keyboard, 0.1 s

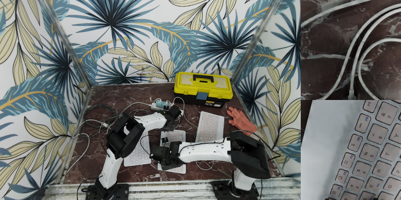R 74 812 219, -2 99 16, 98 -2 21, 40. L 64 817 438, 4 92 38, 99 1 -13, 9. Camera 832, -3 78 63, 100 3 0

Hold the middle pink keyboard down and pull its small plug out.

L> r1 w1 x9
